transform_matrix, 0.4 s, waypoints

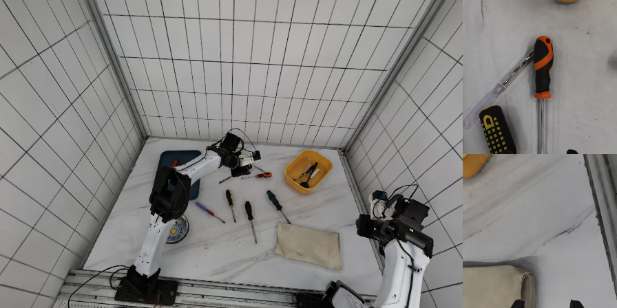R 226 -416 175, 55 -10 -83, -18 -98 -1, 30. L 490 -17 94, 29 -59 -76, -95 -23 -19, 35. Camera -107 21 857, 67 4 -74, 8 -100 2
right matrix: 0.813 -0.181 0.553 0.226 -0.153 -0.984 -0.097 -0.416 0.562 -0.006 -0.827 0.175; gripper: 0.030
left matrix: 0.064 -0.954 0.293 0.490 -0.776 -0.232 -0.586 -0.017 0.627 -0.190 -0.756 0.094; gripper: 0.035

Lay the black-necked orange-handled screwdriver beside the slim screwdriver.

right matrix: 0.813 -0.181 0.554 0.226 -0.152 -0.984 -0.097 -0.416 0.562 -0.006 -0.827 0.175
left matrix: 0.022 -0.965 0.263 0.515 -0.779 -0.182 -0.600 -0.079 0.627 -0.191 -0.755 0.042; gripper: 0.036
